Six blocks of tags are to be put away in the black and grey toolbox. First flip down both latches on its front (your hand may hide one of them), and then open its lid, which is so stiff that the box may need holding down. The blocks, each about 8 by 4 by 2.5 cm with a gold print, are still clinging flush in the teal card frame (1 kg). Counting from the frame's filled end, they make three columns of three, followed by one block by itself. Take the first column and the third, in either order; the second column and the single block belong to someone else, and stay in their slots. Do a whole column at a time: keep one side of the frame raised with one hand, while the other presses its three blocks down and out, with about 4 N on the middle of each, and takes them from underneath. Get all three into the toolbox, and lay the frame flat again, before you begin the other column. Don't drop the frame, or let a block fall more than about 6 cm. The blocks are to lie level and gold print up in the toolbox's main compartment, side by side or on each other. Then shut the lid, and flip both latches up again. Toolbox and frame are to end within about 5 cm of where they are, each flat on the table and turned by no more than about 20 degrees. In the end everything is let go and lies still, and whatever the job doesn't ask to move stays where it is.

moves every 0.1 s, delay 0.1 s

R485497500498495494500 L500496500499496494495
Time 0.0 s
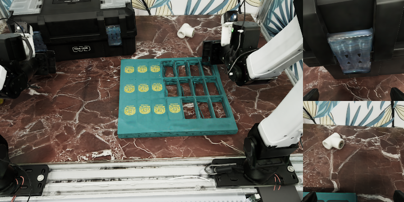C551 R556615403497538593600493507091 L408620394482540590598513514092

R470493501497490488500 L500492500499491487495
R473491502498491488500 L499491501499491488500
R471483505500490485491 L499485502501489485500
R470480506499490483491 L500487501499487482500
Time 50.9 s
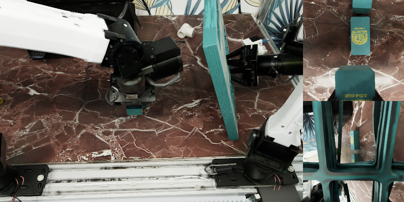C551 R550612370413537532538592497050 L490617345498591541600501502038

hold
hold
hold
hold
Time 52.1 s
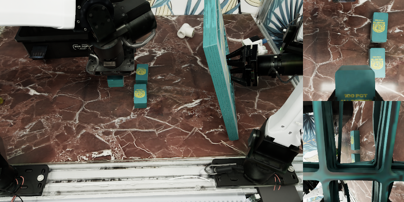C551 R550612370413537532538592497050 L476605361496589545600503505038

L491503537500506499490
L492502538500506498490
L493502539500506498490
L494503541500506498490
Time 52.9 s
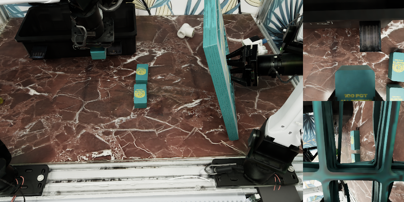C551 R550612370413537532538592497050 L462603385494588547600503507038

L496507543500505498490
L497508544500505498490
L498509545500505499490
L499510544500505499490
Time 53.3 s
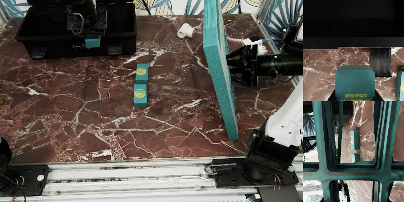C551 R550612370413537532538592497050 L456603398493587548600503509038

L501512545499505499490
L502512546499505498490
L503513544499505498490
L504516542498505499490
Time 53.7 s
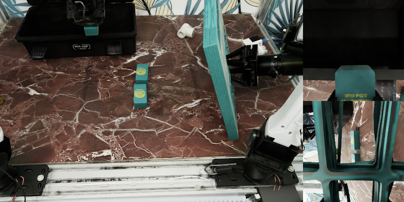C551 R550612370413537532538592497050 L453603413492586550599503510038

L505518542497505499490
L507519543497505498490
L506529539496505498490
L505539533495504498490
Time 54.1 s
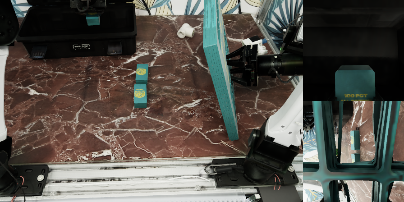C551 R550612370413537532538592497050 L452603427493585551599502510038

L506545530494504498490
L507552525493504498490
L508555521493504498490
L507554516492504497490
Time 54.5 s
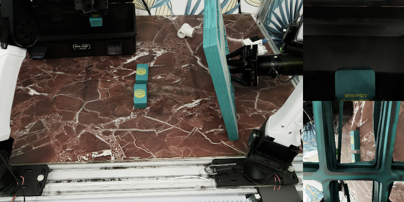C551 R550612370413537532538592497050 L451613437493587549599502511038

L507543511494504497490
L506538507495504497490
L506534504496504498490
L507535504497504498490
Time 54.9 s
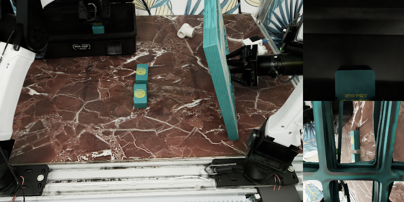C551 R550612370413537532538592497050 L451622439493589544599503511038

L507538504496504498490
L506539504496504498490
L506537503496504498490
L505534503497503498490
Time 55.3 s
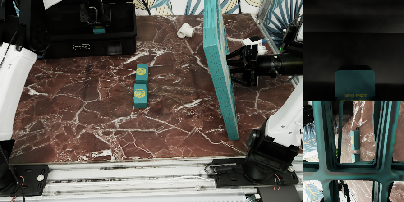C551 R550612370413537532538592497050 L451626440493590543599503511038

L505532503497503497490
L505533502497503498490
L505535502496503498490
L505534500496503498490
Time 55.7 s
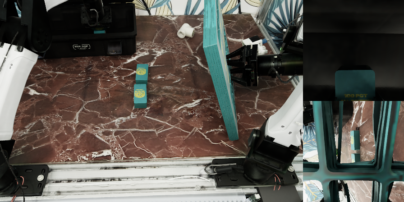C551 R550612370413537532538592497050 L451628441493590543599503511038

L505531500496503498490
L505525501497503498490
L505523501498503497490
L505523501498503497490
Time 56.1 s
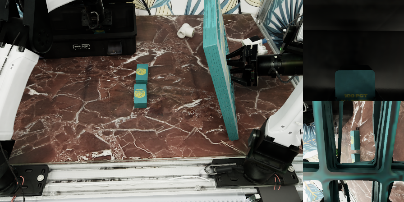C551 R550612370413537532538592497050 L451630440493590542599503511038

L505524501497503498490
L504520501497503498490
L503514501498503499490
L503503502
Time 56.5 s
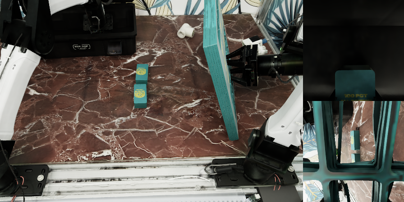C551 R550612370413537532538592497050 L452636440495592539600502509038

L502497503
L502497503
L502497503
L502497502
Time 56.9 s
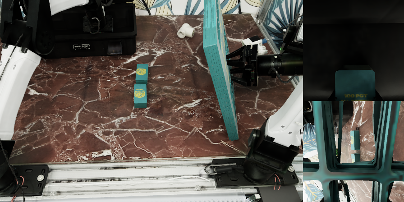C551 R550612370413537532538592497050 L452637440495592539600502508038

hold
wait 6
L498499499
L498500499
hold
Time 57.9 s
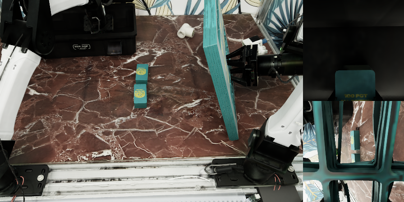C551 R550612370413537532538592497050 L452637441497591540600501507038

hold
hold
L499499500500499500518
L499499500500499500518
L500499500500500500513
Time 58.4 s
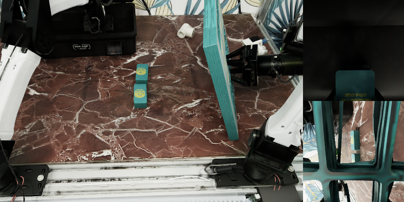C551 R550612370413537532538592497050 L452637441496592540600501507048

hold
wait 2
L498477497501499501500
L497455494503499502500
L498433489507499501500
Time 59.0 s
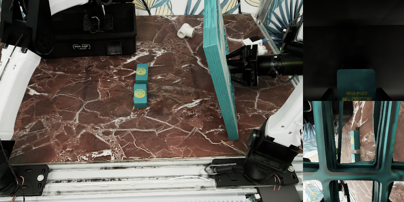C551 R550612370413537532538592497050 L452636440495592539600502507054

L500415486511498499500
L503426489511499498500
L506436477510499498500
L507454463506499498500
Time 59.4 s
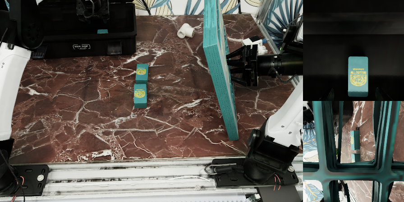C551 R550612370413537532538592497050 L451615438495588547600501509054

L505476451
L507479454503499498500
L507482458504498497500
L505485473504498497500
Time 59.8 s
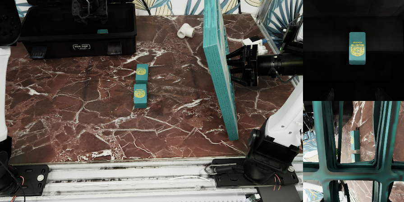C551 R550612370413537532538592497050 L452610424494589546600503508054

L506489472503498497500
L507492468502497498500
L507496457501498498500
L507492465502498498500
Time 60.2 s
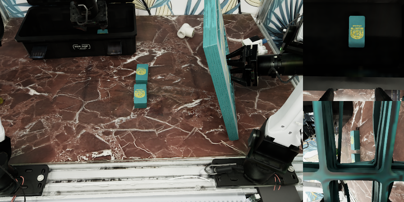C551 R550612370413537532538592497050 L454609412494589545599502510054

L510492467502498498500
L512494468502497498500
L514500460501497498500
L511500468501497498500
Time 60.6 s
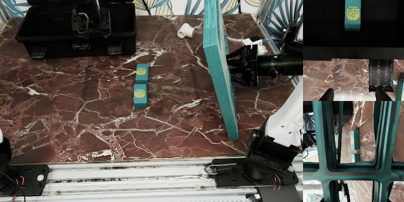C551 R550612370413537532538592497050 L458609400494590544599502510054

L514499470501497498500
L516500471501497498500
L520504463
L515502469
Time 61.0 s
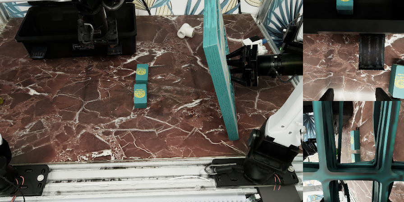C551 R550612370413537532538592497050 L464610391494590543599501510054

L515502470500498499506
L515502470500497499506
L517505464500498500500
L513504468
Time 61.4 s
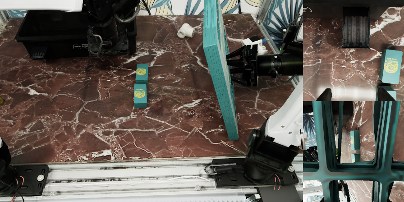C551 R550612370413537532538592497050 L472612382495590542600500510060

L514506471500499500500
L515508474500499500500
L518512472
L516514475
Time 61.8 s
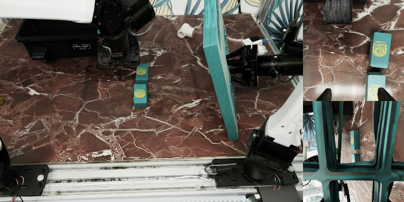C551 R550612370413537532538592497050 L480614374497591542600499508060

L512520480
L508524487498498503500
L507524490499499503500
L508522490
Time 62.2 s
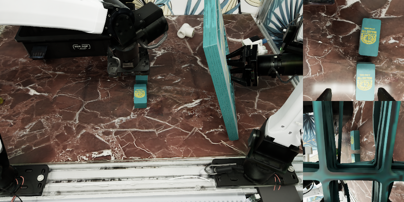C551 R550612370413537532538592497050 L486617368498591542600499507060

L507518491
L504516492
L502515493
L502514493499500503500
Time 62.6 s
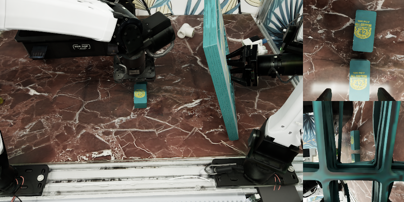C551 R550612370413537532538592497050 L490620367498591542600499507060

L502514493499500503500
L502514493499500503500
L502511495
L501507496
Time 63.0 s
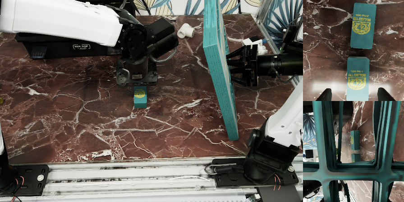C551 R550612370413537532538592497050 L491623365497591541600500507060

L500505497
L499504498
L499504498
L499504498
L499504498
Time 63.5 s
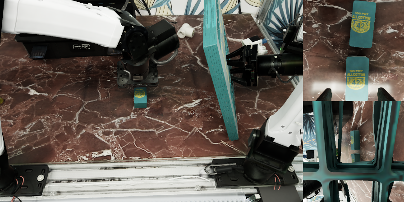C551 R550612370413537532538592497050 L491624365497591541600500507060

L498504498
L498503499
L498503499
L498503499
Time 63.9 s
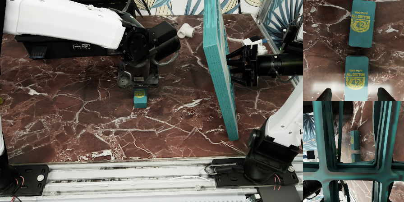C551 R550612370413537532538592497050 L491624365496591541600501507060

L498503499
L498502499
L498502499
hold
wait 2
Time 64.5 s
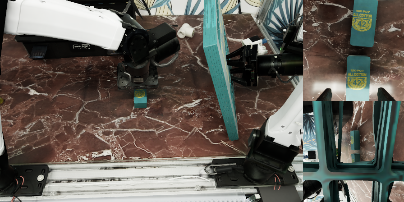C551 R550612370413537532538592497050 L491625365496591541600501507060

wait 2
L503512505500502500500
L505524510500504500500
L505531511500504500500
L505530509500504500500
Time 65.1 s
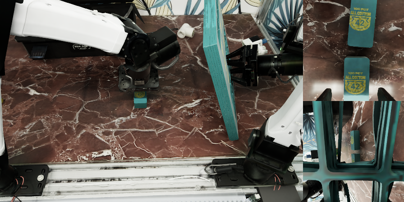C551 R550612370413537532538592497050 L492629365496591541600502506060

L505522508501503499500
L506516506501502498500
L505509505501502498500
L503504504
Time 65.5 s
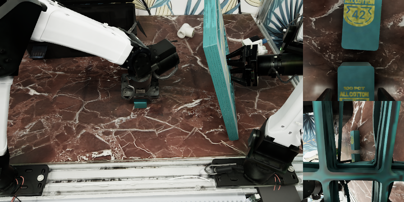C551 R550612370413537532538592497050 L492637366496591541600503504060

L502501504
L501500503
L500500503
L499500502
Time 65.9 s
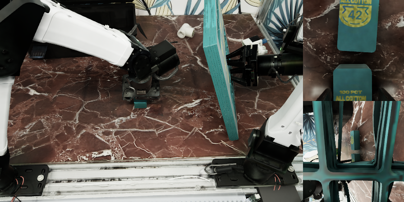C551 R550612370413537532538592497050 L493638367497591542600502503060

L499500502499501500465
L499500501499500500465
L500500500499500499481
L502500499499501499488
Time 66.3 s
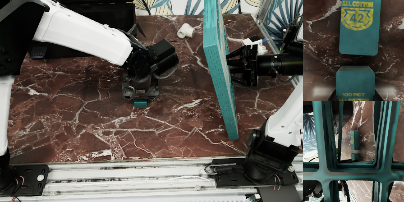C551 R550612370413537532538592497050 L492638367497591542600502503038

L502500499499501499488
L501499499500500499488
L500478499
L499456499
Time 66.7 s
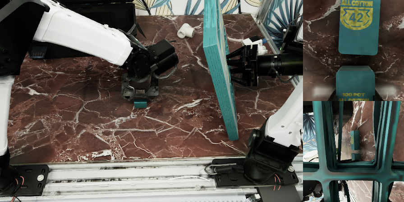C551 R550612370413537532538592497050 L492638367497591542600502502038

L496435500
L494416503501500497490
L494431503502499497490
L492456501
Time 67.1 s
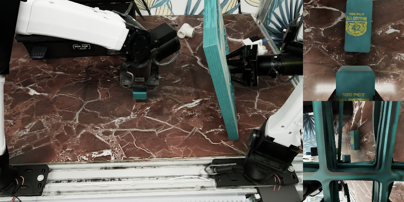C551 R550612370413537532538592497050 L492624368498591541600501502038

L491483497
L493493496
L497492499
L499491500
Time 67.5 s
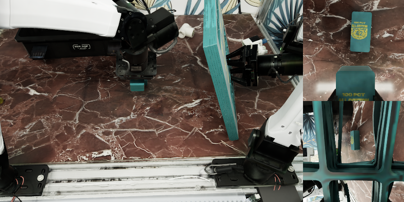C551 R550612370413537532538592497050 L490618367497592540600502503038

L500491501
L502491502
L502491502502500498490
L502493502502500498490
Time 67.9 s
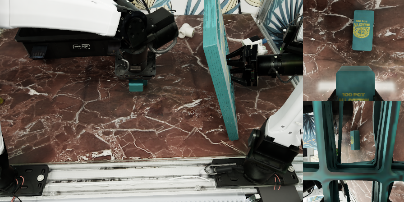C551 R550612370413537532538592497050 L490618367496592540600504502038

L501494502
L501495502
L501497501
L501498501
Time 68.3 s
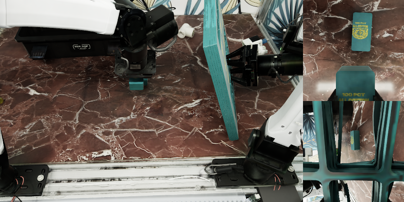C551 R550612370413537532538592497050 L490617367497591540600502503038

hold
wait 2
L487483506500502501490
L473466511500504502490
L464466520501504501490
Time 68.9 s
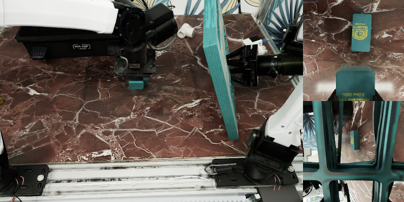C551 R550612370413537532538592497050 L490616367497591541600502502038

L463474525502504500490
L467490525501504500490
L468506522499505502490
L469513520498505502490
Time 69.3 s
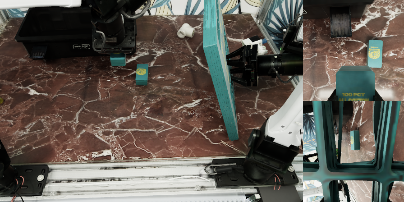C551 R550612370413537532538592497050 L476603378499588547600500503038

L469511521498504501490
L482507514499504500490
L483505515499505499490
L479506516499504499490
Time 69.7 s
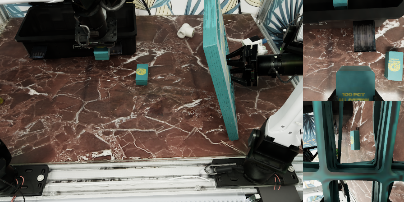C551 R550612370413537532538592497050 L465604385496588547600502504038

L473508520499504499490
L479508515499503499490
L481507516499504499490
L481506517499504499490
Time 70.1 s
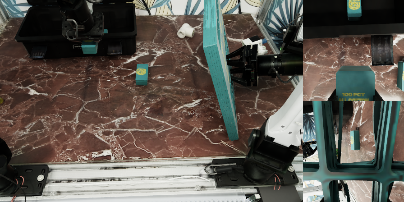C551 R550612370413537532538592497050 L455603391495588548600502506038

L476507522500504498490
L481507517500503498490
L485507521500503498490
L487509524499503498490
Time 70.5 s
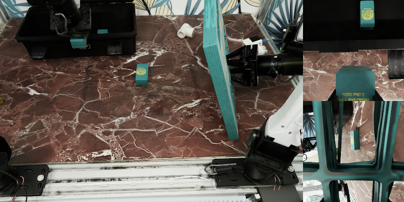C551 R550612370413537532538592497050 L446603397495587549600503507038

L484510531499503498490
L484511542499502499490
L489514545498502499490
L495516544498503499490
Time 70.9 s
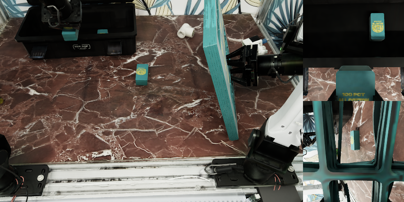C551 R550612370413537532538592497050 L438602406494586550600503508038

L500517543498503498490
L501518543497503498490
L503518544497503498490
L504529541496503498490
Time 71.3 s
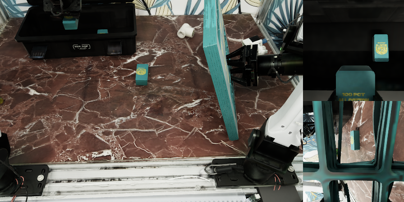C551 R550612370413537532538592497050 L435602421493585552600502509038

L504539535494502498490
L504547532492502498490
L504554526491502498490
L504558520491502498490
